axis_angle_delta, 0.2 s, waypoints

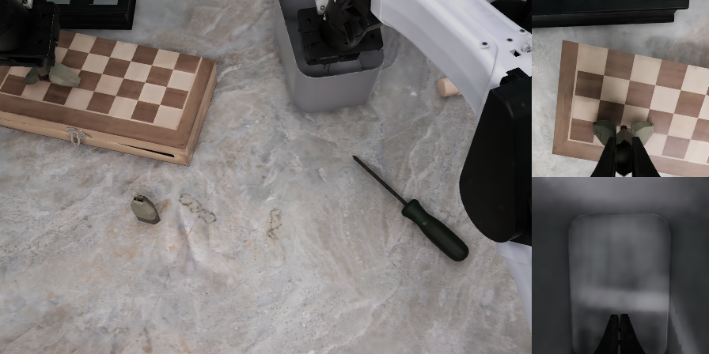R 543 -106 43, 35 6 -94, 17 -99 0, 3. L 490 267 99, 29 -3 -96, -7 -100 0, 14. Camera 56 2 630, 44 -3 -90, -2 -100 2

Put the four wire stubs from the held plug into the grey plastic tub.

right gripper: 0.0
left position: 0.0 0.0 0.0; gripper: 0.0
